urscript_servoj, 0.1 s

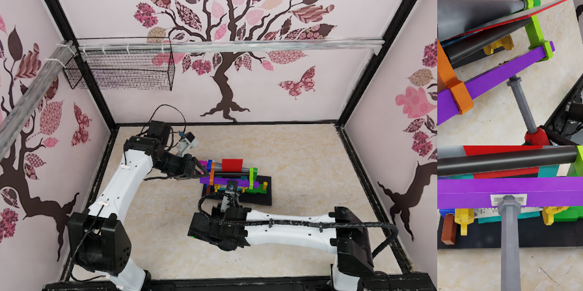R joints 75 106 85 -59 51 78, 224 22 165, 78 -10 -61, -14 -99 -2, 26. L joints -12 92 85 -66 48 -1, 304 112 233, 5 -77 -64, -34 -61 71, 33. Camera -126 64 894, 64 -1 -77, -3 -100 0
servoj([1.3011, 1.8455, 1.4889, -1.0321, 0.8956, 1.3664]) # right
rq_move(182) # right
servoj([-0.2106, 1.6083, 1.4908, -1.1436, 0.8456, -0.0141]) # left
rq_move(162) # left

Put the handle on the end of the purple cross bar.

servoj([1.2719, 1.8423, 1.4913, -0.9996, 0.8729, 1.3286]) # right
rq_move(255) # right
rq_move(161) # left
